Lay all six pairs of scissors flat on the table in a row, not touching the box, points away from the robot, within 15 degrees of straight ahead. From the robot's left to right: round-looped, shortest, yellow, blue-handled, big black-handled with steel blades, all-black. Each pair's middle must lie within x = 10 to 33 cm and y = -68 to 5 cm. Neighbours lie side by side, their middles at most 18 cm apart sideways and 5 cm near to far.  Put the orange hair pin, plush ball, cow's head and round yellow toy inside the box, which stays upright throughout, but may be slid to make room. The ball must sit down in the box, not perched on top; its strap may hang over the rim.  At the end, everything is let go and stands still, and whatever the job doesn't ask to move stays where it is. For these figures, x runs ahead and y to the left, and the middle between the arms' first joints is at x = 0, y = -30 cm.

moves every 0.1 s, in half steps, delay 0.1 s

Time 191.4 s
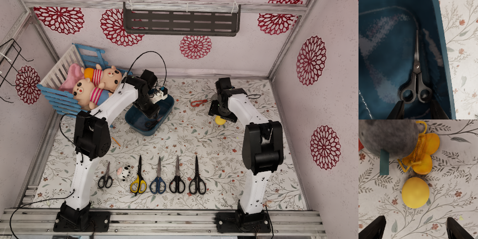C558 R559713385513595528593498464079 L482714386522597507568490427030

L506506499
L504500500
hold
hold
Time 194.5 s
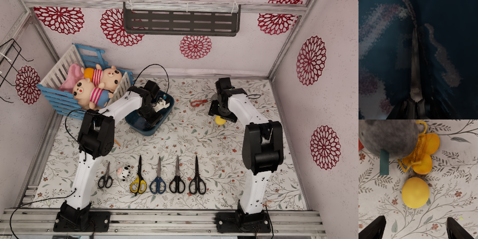C558 R559713385513595528593498464079 L484730386523597506566489426023

L498502496500500500478
L497502495498500501478
L497502495498500501478
L496486500502498499490
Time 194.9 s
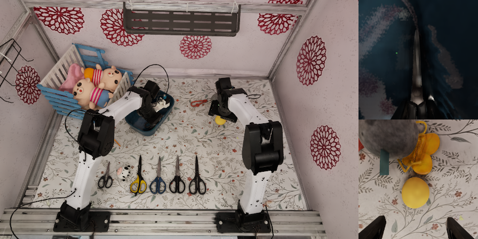C558 R559713385513595528593498464079 L484730386523597506566489426023

L494470505505498497490
L491442509511498495490
L491416513516498492490
L491380518523496489490
L494348525531496485490
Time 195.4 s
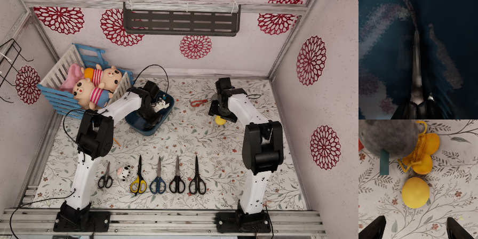C558 R559713385513595528593498464079 L483727385523597508566490425023

L496348524531496485490
L494368523527496487490
L491412518518496491490
L489442514511496495490
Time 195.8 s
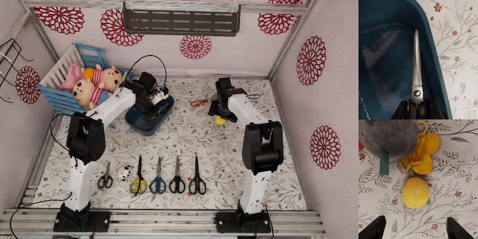C558 R559713385513595528593498464079 L484711387529594518565495425023

L489454514509496496490
L491454513509496496490
L491454513509496496490
L491454513509496496490
L491454513509496496490
L497456513509498496490
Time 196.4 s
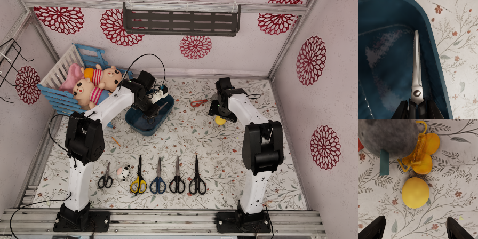C558 R559713385513595528593498464079 L483710387529594519566495425023

L500468509507498496490
L502486504
L502504499
L502510499
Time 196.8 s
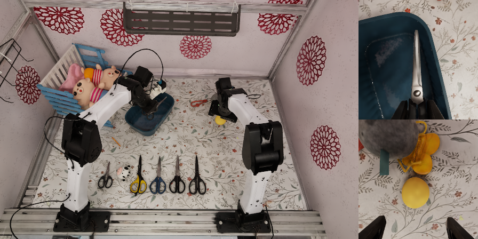C558 R559713385513595528593498464079 L483704389531592523567497426023

L502510499
L502510499
L502510499
L502510499
L500510500
L500510500
L500510500
L502508499
L500508500
L500508500
L500508500
L500508500
L500508500
L500506500
hold
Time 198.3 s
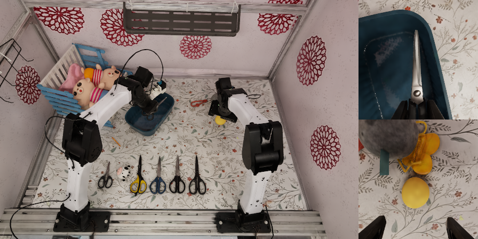C558 R559713385513595528593498464079 L483705389530593523567496426023

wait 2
L494500492
L487502487500496500490
L467502465498488501490
L450488449500480500490
L439466443504474498490
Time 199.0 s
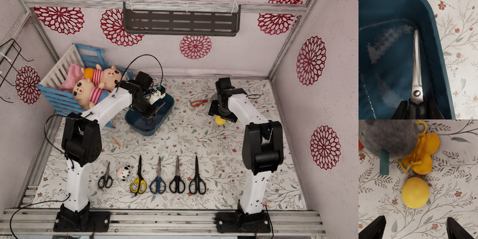C558 R559713385513595528593498464079 L479713382526595517569494428023

L436450451509470496490
L437454458509470496490
L436468451505470497490
L436478447504470498490
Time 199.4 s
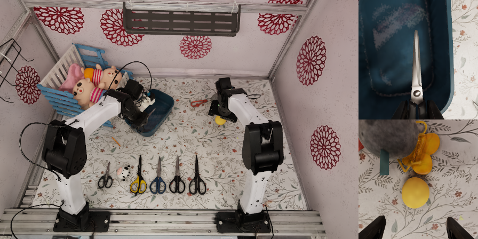C558 R559713385513595528593498464079 L469709373524595520578493438023

L434482443502470499490
L433480446504468500490
L433478446504468500490
L432482444503468501490
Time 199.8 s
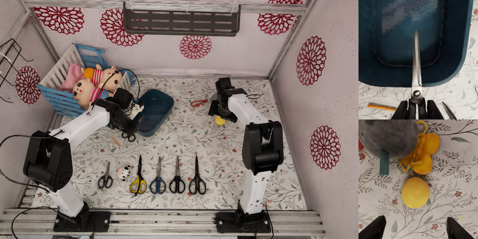C558 R559713385513595528593498464079 L459710363519596521586493450023

L431484442502468499490
L431488441500468500490
L432490438500470500490
L433490437499470503490
